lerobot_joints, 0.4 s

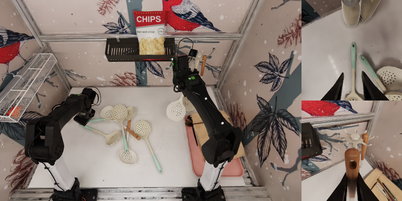R joints 20 104 111 -39 44 22, 498 -257 364, 80 -45 -39, -48 -88 1, 19. L joints -5 105 81 -58 -21 -70, 371 329 105, 15 36 -92, 91 -41 -1, 37. Camera -113 -56 874, 64 0 -77, -1 -100 0
{"right_j1.pos": 20.2, "right_j2.pos": 103.9, "right_j3.pos": 111.3, "right_j4.pos": -39.0, "right_j5.pos": 43.8, "right_j6.pos": 21.7, "right_grip.pos": 20, "left_j1.pos": -5.5, "left_j2.pos": 105.1, "left_j3.pos": 80.8, "left_j4.pos": -58.1, "left_j5.pos": -21.4, "left_j6.pos": -69.6, "left_grip.pos": 39}

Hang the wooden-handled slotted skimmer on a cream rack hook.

{"right_j1.pos": 19.0, "right_j2.pos": 106.5, "right_j3.pos": 116.6, "right_j4.pos": -41.6, "right_j5.pos": 44.2, "right_j6.pos": 18.8, "right_grip.pos": 0, "left_j1.pos": -9.3, "left_j2.pos": 107.5, "left_j3.pos": 66.8, "left_j4.pos": -40.3, "left_j5.pos": -22.6, "left_j6.pos": -74.2, "left_grip.pos": 38}
